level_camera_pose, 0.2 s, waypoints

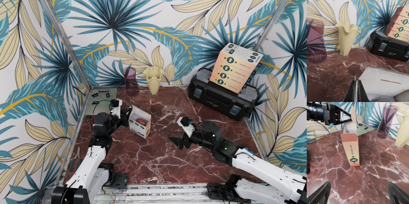R 106 670 337, -77 39 51, 56 2 83, 89. L -129 661 458, 55 16 82, 82 -25 -51, 2. Camera 883, 0 79 61, 100 0 0
R527667334423539551556502583089 L468665364555516582582475449002

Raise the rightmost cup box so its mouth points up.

R521663341424533556560501580090 L466667367558514580581497442000
